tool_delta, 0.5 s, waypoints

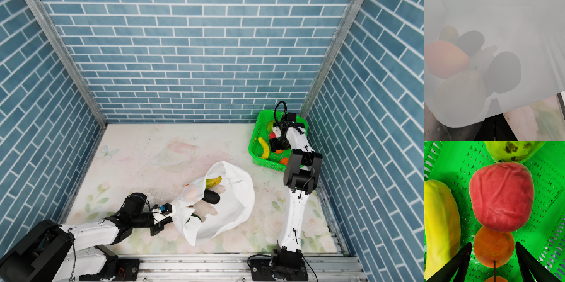R 358 848 661, 5 95 32, 98 -11 16, 69. L -148 845 288, 81 55 21, 23 2 -97, 0. Camera 880, 1 77 64, 100 -1 0

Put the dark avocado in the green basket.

R505498464500500499501 L490504501499496497500
